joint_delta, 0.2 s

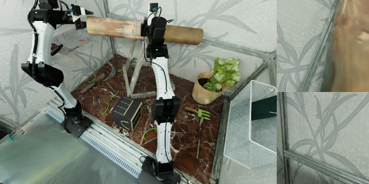R joints 36 129 149 -8 -5 1, 503 73 527, 74 64 21, 66 -75 0, 20. L joints 30 92 125 -54 60 75, 370 340 522, 81 -55 -18, -43 -37 -82, 46. Camera -117 -236 782, 54 32 -78, 51 -86 0

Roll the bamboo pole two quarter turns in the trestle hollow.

R500500500500500500499 L500500500500500500479
